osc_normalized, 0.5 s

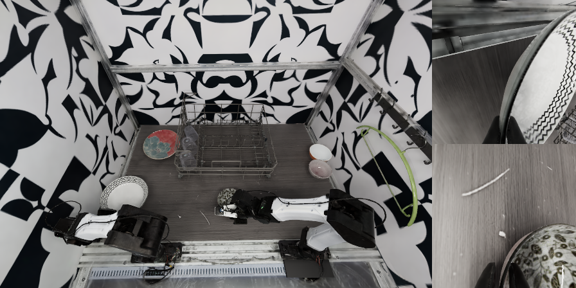R 151 2 43, 23 53 -82, 96 -1 27, 12. L 130 486 86, 58 3 -81, 81 -13 57, 4. Camera -129 63 888, 63 -1 -78, -2 -100 0

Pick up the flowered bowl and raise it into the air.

[0.000, 0.000, 0.000, 0.000, 0.000, 0.000, 1.00, -0.214, 0.047, -0.154, 0.012, 0.008, -0.007, 1.00]
